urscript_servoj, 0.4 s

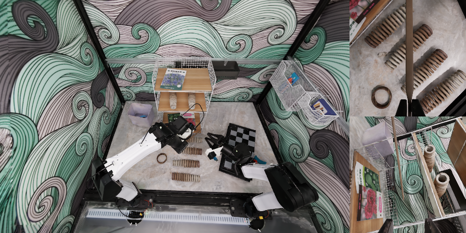R joints 22 89 20 70 -32 -72, 314 -79 192, 58 81 3, 21 -19 96, 35. L joints -44 85 83 -65 -1 -1, 242 70 216, 30 -27 -92, -69 -73 -1, 6. Camera -101 60 897, 61 7 -79, 8 -100 -2
servoj([0.3839, 1.5451, 0.3576, 1.2154, -0.5582, -1.2589]) # right
rq_move(159) # right
servoj([-0.7719, 1.4791, 1.4415, -1.1332, -0.0149, -0.0182]) # left
rq_move(240) # left

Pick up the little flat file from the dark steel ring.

servoj([0.4187, 1.5707, 0.4042, 1.2002, -0.6125, -1.3590]) # right
rq_move(160) # right
rq_move(255) # left
